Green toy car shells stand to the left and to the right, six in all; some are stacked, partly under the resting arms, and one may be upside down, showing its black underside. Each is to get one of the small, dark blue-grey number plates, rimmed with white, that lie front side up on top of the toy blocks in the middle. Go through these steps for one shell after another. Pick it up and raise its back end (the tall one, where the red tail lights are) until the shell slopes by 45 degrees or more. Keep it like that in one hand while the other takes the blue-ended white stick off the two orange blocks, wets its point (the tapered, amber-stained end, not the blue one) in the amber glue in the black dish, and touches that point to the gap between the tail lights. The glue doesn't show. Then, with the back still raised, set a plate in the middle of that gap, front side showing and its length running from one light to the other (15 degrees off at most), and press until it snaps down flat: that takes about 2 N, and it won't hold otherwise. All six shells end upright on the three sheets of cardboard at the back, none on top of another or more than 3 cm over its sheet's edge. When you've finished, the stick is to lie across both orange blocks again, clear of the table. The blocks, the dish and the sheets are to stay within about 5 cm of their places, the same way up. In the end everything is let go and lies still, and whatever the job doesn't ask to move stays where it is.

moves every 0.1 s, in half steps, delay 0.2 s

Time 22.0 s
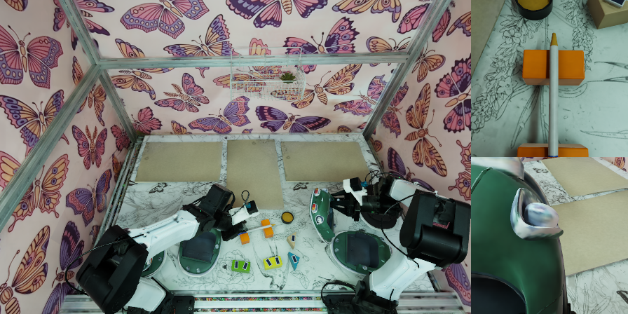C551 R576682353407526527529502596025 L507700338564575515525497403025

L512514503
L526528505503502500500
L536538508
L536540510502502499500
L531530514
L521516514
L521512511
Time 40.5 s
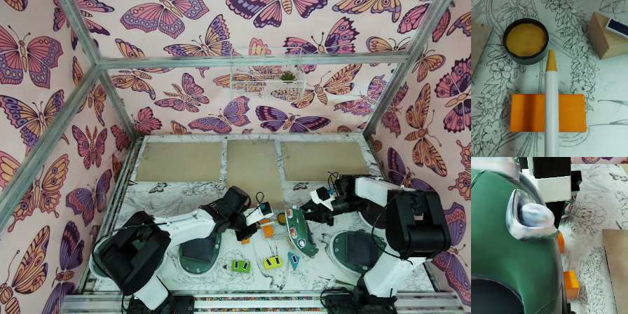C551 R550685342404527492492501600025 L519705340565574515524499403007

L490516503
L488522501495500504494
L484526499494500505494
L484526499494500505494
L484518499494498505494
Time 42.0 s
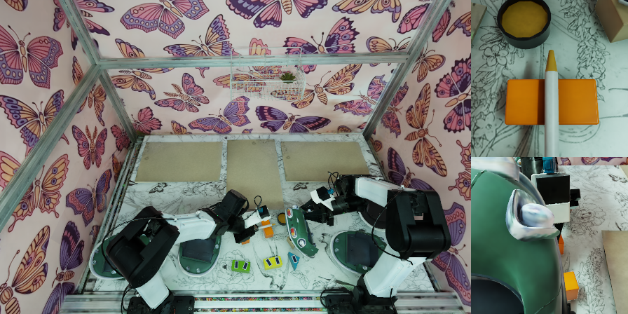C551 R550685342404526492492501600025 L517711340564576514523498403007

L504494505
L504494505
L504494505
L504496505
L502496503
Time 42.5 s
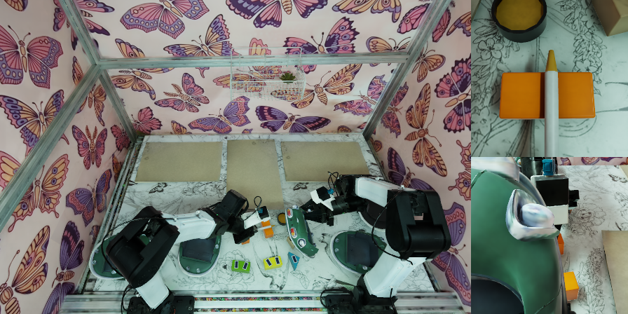C551 R550685342404526492492501600025 L517712339564576513523497403007

L502498503
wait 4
L501500502502500499518
L501500502502500499518
L501498502502500499514
hold
hold
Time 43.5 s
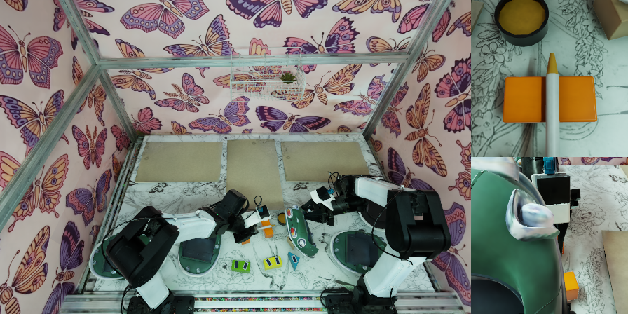C551 R550685342404526492492501600025 L517711340564575513523498403024

hold
L499476498
L499450498
L497434492497496502500
L496424488496490505500
L485448471490478513500
L476478455481468525500
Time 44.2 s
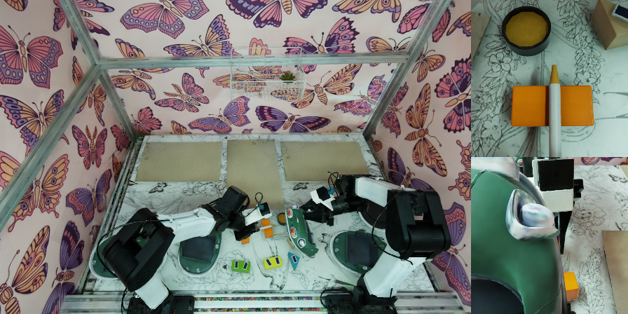C551 R550685342404526492492501600025 L518705341564575514523498403024

L471500442475458529500
L467504444473452533500
L464500450476448534500
L463496455478446534500
L460494455478444534500
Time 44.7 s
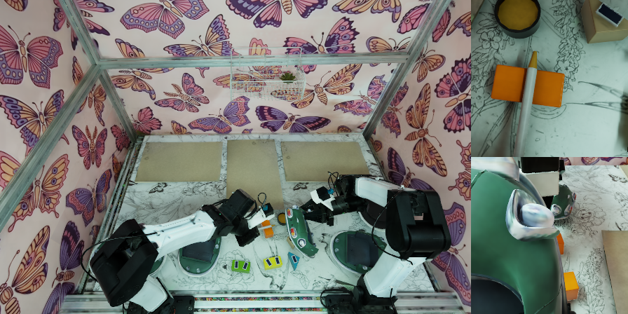C551 R550685342404526492492501600025 L516702333552584515539492408024

L456496453478444534500
L455496451478442534500
L451502449478442537500
L451506447479444539500
L449510446478444540500
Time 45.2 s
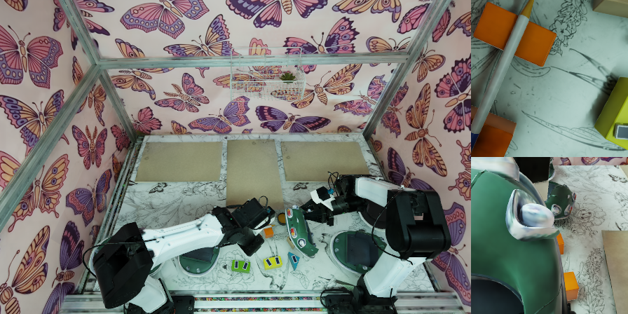C551 R550685342404526492492501600025 L514700324533593515563489423024

L448512449479448541500
L450508455481452537500
L452504461486458534500
L457502470491470527500
L461500475494474525500
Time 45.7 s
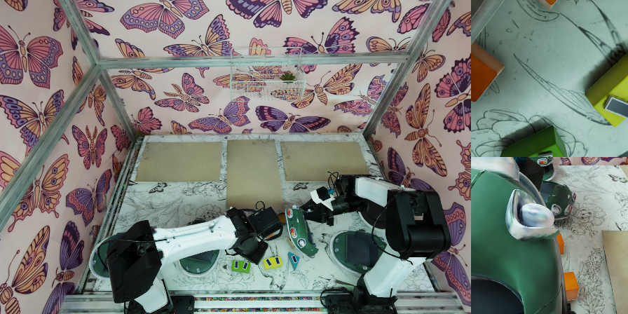C551 R550685342404526492492501600025 L511701315514599508583492445024

L465502477495478524500
L466502476495478524500
L466500476494478525500
L466500476493478523500
L469498479494482522500
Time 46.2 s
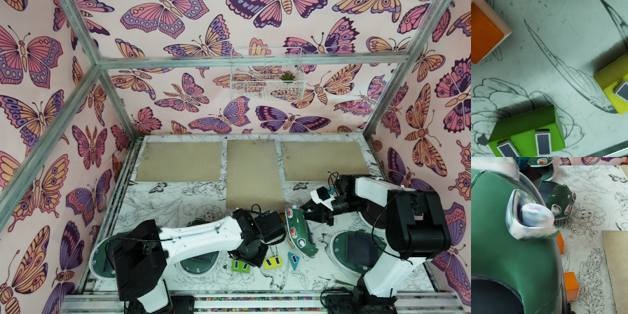C551 R550685342404526492492501600025 L509701311506600503590496457024

L470500480496488518500
L472498483497494515500
L475498487498496514500
L475498487500496513500
L476498488500496513500
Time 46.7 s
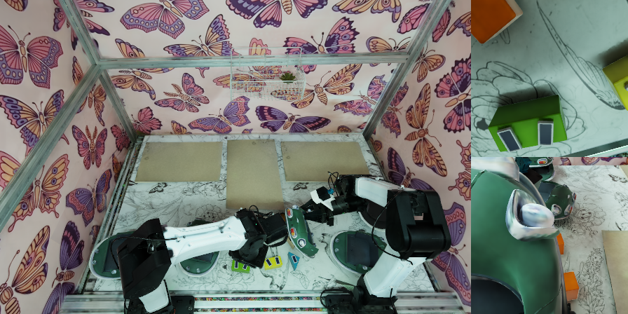C551 R550685342404526492492501600025 L508701310501600501593499463024

L478498491501498512500
L482498496502498509500
L488498501
L494498502
hold
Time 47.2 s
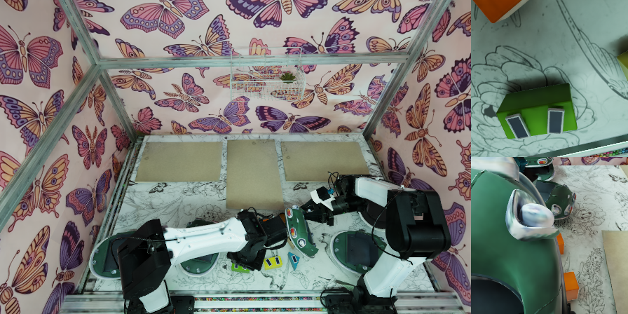C551 R550685342404526492492501600025 L505701308496600500594504465024

hold
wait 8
L507514502499504498500
L510526503499508498500
L512536503499510498500
L506538501498508501500
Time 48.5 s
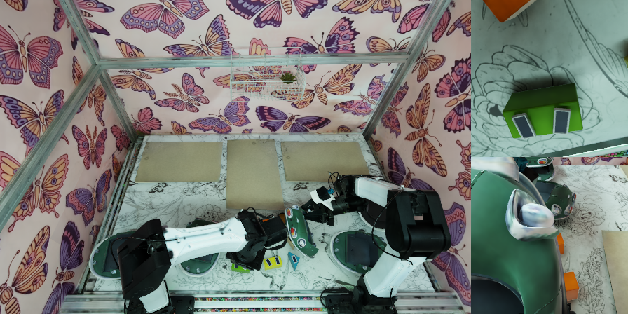C551 R550685342404526492492501600025 L505701309496600501593504465024

L498540497498508504500
L494538495498506504500
L494538495498504504500
L492538496496504505500
L493538498496504505500
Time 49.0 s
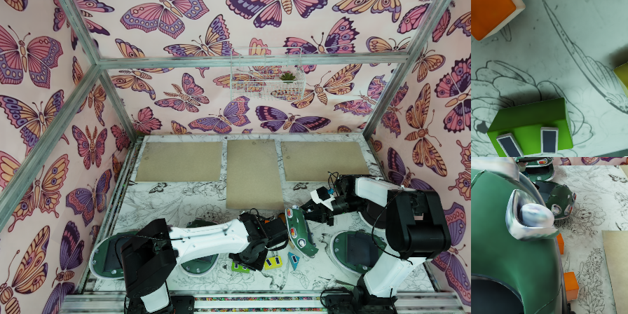C551 R550685342404526492492501600025 L507705309498600502593503463024

L492538496496504505500
L491532494496504505500
L489526496496502505500
L489522496
L489520496496502505500
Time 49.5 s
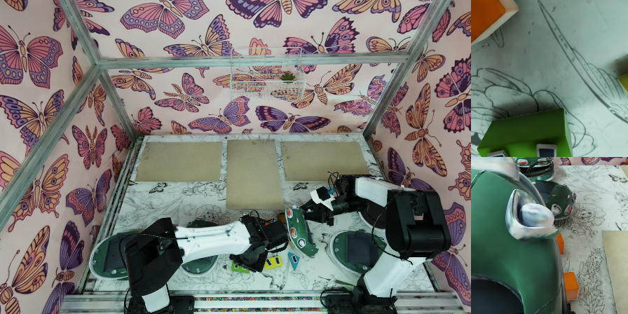C551 R550685342404526492492501600025 L507708309497600502593503462024

L488520494496502505500
L488520494496504505500
L489518496496502505500
L493510498
L499504498
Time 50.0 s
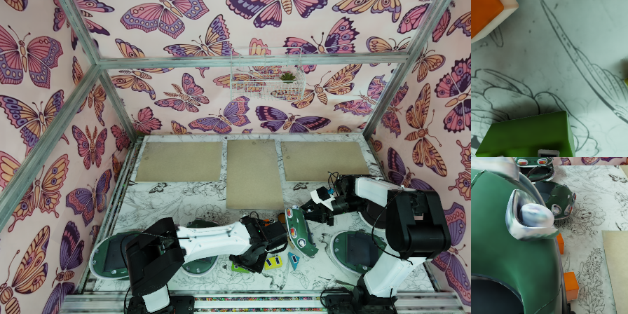C551 R550685342404526492492501600025 L506710309496600501592504462024

hold
hold
hold
L499500498500500500476
L499500498500500500476
L500498500500500500490
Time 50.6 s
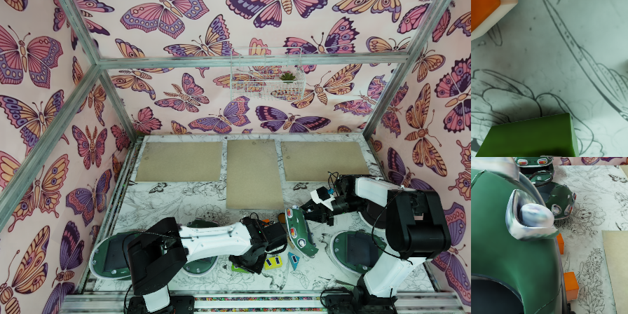C551 R550685342404526492492501600025 L506711309495600501592505461017

L500498500500500500490
L500498500500500500490
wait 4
L504470502499498498490
L509442506499496496490
L535410519497486487490
L560388532495478476490
L571374546491468469490
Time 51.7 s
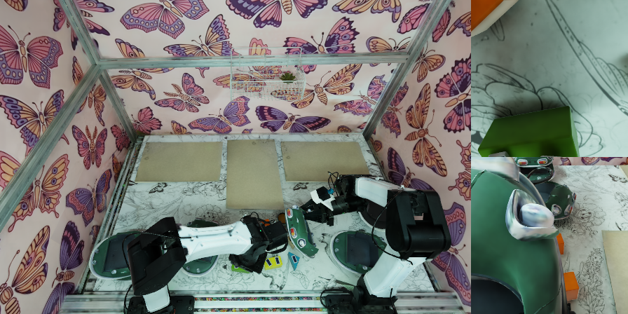C551 R550685342404526492492501600025 L508706309496600500592504461011

L567374552487460467490
L557380547484458469490
L551386544480460470490
L546386540480460470490
L544382542480462470490
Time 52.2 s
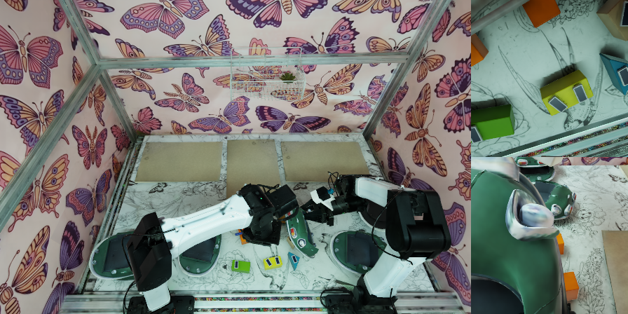C551 R550685342404526492492501600025 L522683319519598498596481478011

L550394529483470481490
L556410517484478489490
L545454503487486500490
L522490493488490507490
L506510485489492511490
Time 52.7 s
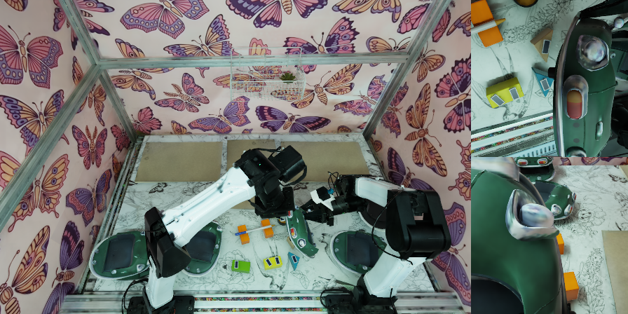C551 R550685342404526492492501600025 L534660329536593498593464497011

L510506487493494510490
L519502495496496505490
L518500497
L509502498
L504500499
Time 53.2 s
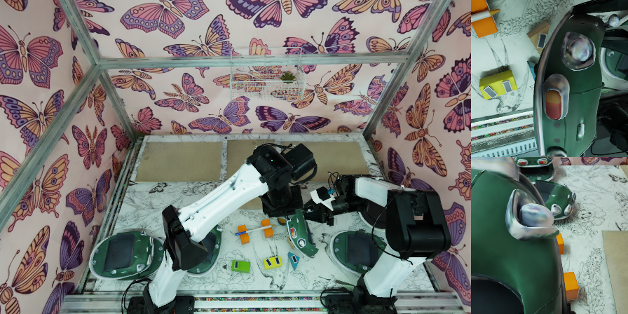C551 R550685342404526492492501600025 L537661327531595494595469501011

L506496501
L508496501
L510496503
L507498502
L504500502
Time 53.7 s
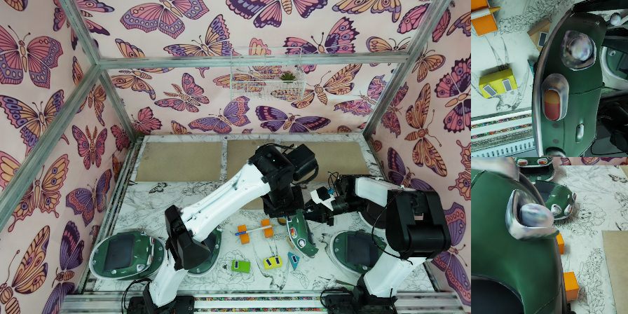C551 R550685342404526492492501600025 L537661327531595493595469501011

hold
hold
L503508500
L505516496
L506522495
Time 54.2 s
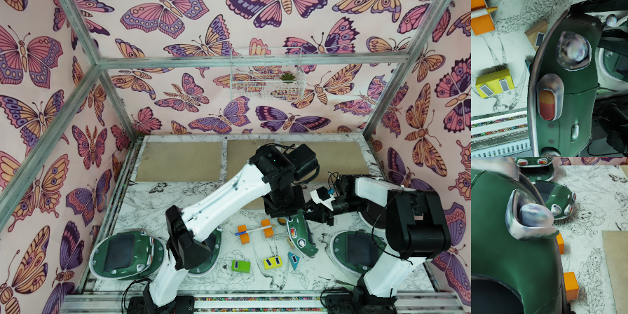C551 R550685342404526492492501600025 L538661327531595494595469503011

L508522497
L508510501
L510504503505498496490
L504500499
L504500499504498495490
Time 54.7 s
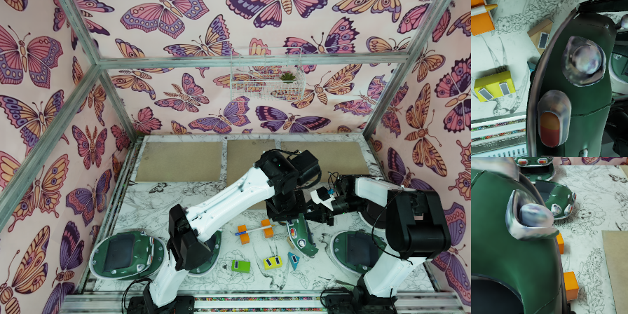C551 R550685342404527492492500600025 L539666326529596492596472503011

L507506500504500495490
L507506500504500495490
R497494500 L506500501504500495490
R497494500 L506498501504500495490
R497492500 L504496499
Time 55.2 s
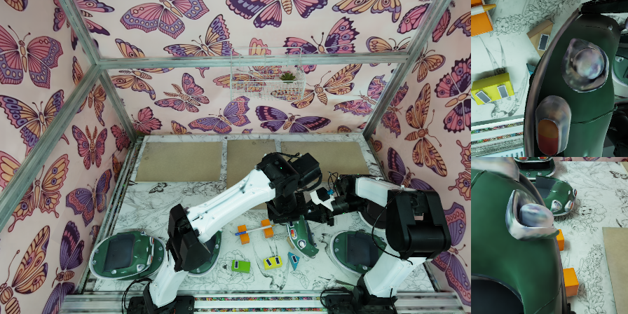C551 R551686342404528492491500600025 L540668326528596493596472504011

R497492500 L504496499
R497492500 L504496499
R497492500 L504496499
R498492501 L503496500
R498492501 L503496500
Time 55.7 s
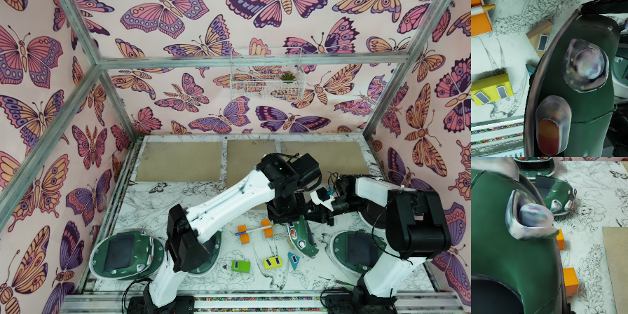C551 R551686342404528492492500600025 L540668326529595493596471504011

R498492501 L503496500
R498494501 L504498499
R500496500
hold
hold
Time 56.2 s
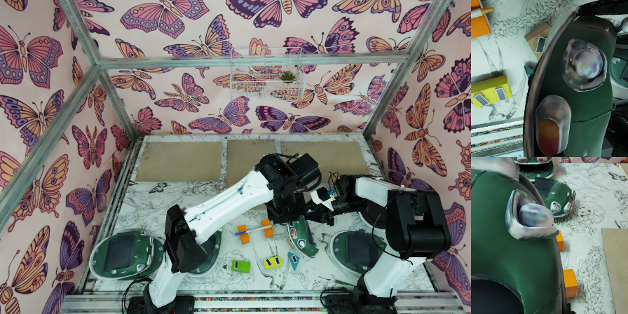C551 R551685342404527493492500600025 L540668326530595495595470504011

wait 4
L502504499
L503508500
L503506500
L503506500
L503506500
L503506500
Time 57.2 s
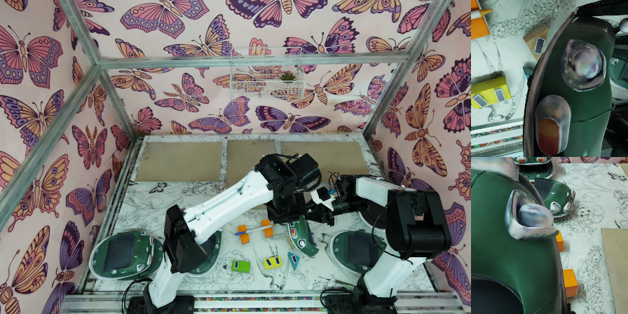C551 R551685342404527493492500600025 L540668326531595495595469503011

L503506500
L503506500
L503506500
L503506500
L503506500
L503506500
L503506500
L503506500
L503506500
L506502501
L508498501
L508498501
L507498500
L507498500
L507498500
L507498500
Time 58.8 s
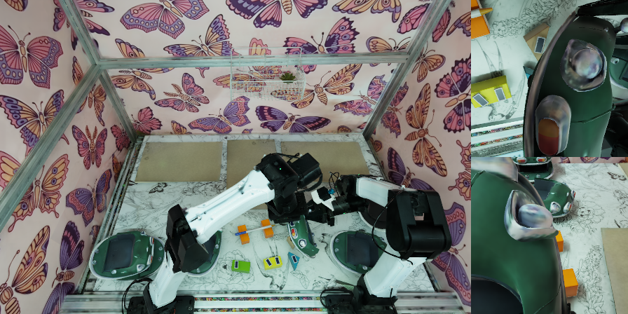C551 R551685342404527493493501600025 L540668326530595494595470504011

L507498500
L506500501
L506500501
L507500500
L506500501
L506500501
L506500501
L506500501
L503502500
L500506500
L500506500
L500506500
L500504500
L500504500
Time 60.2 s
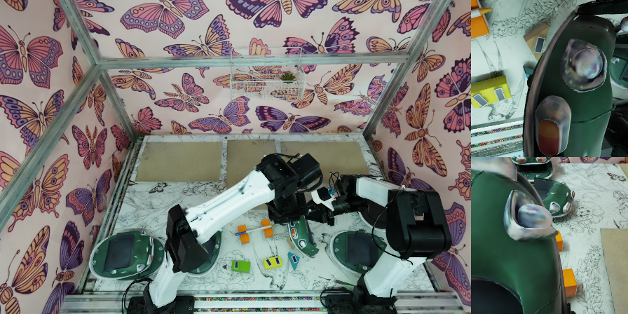C551 R551685342404527493492500600025 L540668326530595494595470503011

L500504500
L500504500
L498504501
L498504501
L500504500
L500504500
L498504501
L498504501
L498504501
L496500501
L490496500
L490496500
L490496500
L491496502500500500514
L491496502500500500514
L491496502500500500512
R502500503 L484500502
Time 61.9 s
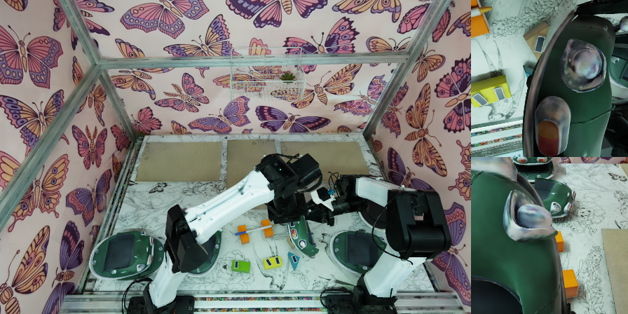C551 R551685342404527492492501600025 L541668326531595494595469503017

R502502503504500499480 L482500503
R504502505506500498480 L482500503
R504502505506500498480 L482498503
R504502505 L478492501
R504502505 L474486502
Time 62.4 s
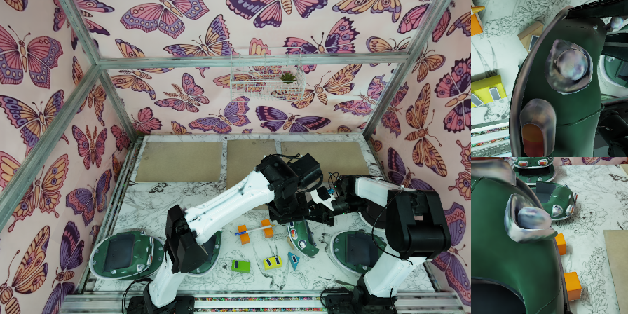C551 R550685341404526492492503600021 L541668326532595494595468503024

R502502503 L470476503
R502502503 L466468501501500502500
R502502503 L460446500502500496500
R502504503 L454426502501500489500
R501506502 L456430501500498490500
R501510502504498495490 L457436500502498493500
R504518499504496489490 L459446496
R504522499504496489490 L461452495
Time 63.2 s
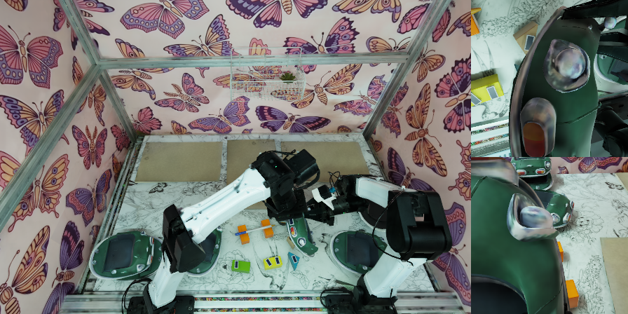C551 R550682342403522494494502600021 L541665327535593493594465502024

R504522499504496489490 L461452495
R504522499504494489490 L461452495
R504520499504496489490 L461454495
R504518499504496492490 L472464496
R502514499501498494490 L490486500
R502508499 L504508502
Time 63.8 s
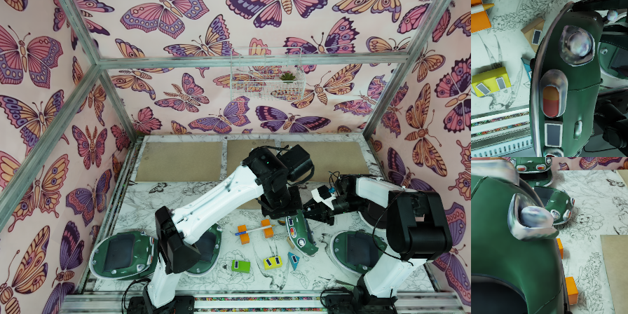C551 R550683342403525493493501600021 L536659326536593494593464503024

R500504500 L508518504
L509518506
L511516504
L509516506
L508514504
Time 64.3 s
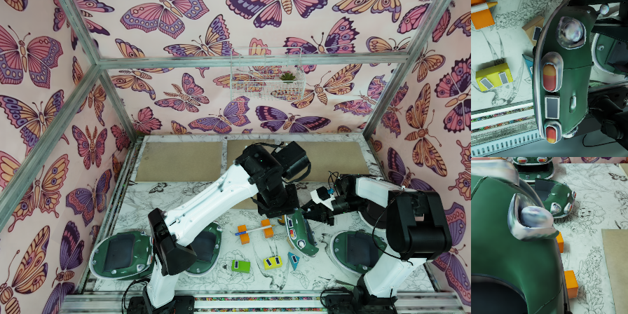C551 R551685342404527492492501600021 L534656325537593495593463503024

L507506502
L504502502
hold
hold
hold
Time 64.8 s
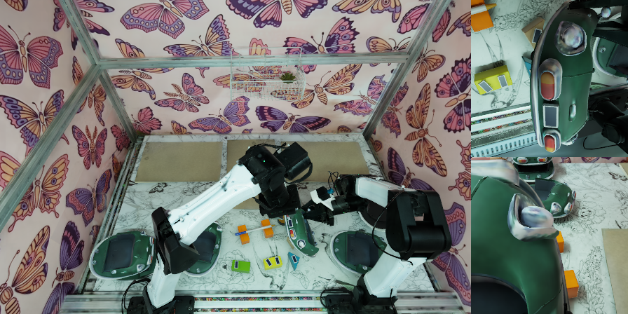C551 R551685342404527492492501600021 L535658326536593494593464503024

hold
R521502517493512498490 L470506508505500504500
R542504538487524493490 L443510518512502506500
R556506550483532488490 L418506528519502505500
R559510553483534485490 L408480538528502501500
R551510547485530484490 L415468537532504496500
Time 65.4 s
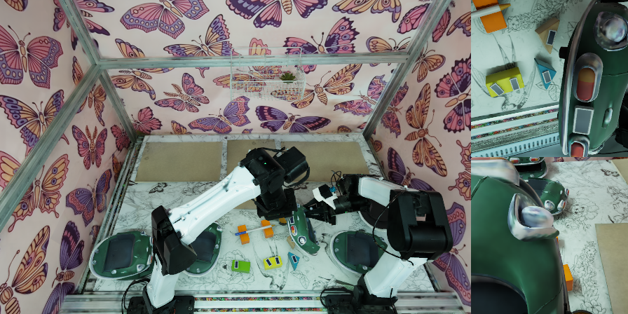C551 R554685345404528498499505600021 L531664327531595493595469502024

R547508545485530484490 L417472536533506497500
R548506546487530483490 L417484536531506501500
R551504549488530481490 L412490540531506504500
R539502538493522485490 L436486531526504501500
R540500542495522484490 L435486530526504501500
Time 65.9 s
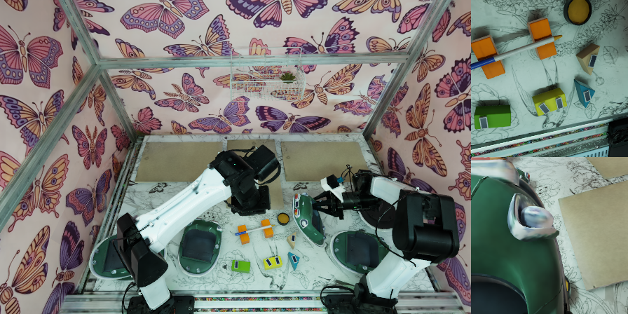C551 R564688354408536513521518596021 L512664333528596507596472496024

R543500543493526485490 L430486531528506501500
R552500551492530483490 L416490535530504502500
R543496543496524485490 L435484530526504501500
R544494544498524484490 L438482530527506502500
R545496546497526482490 L433488531528506504500
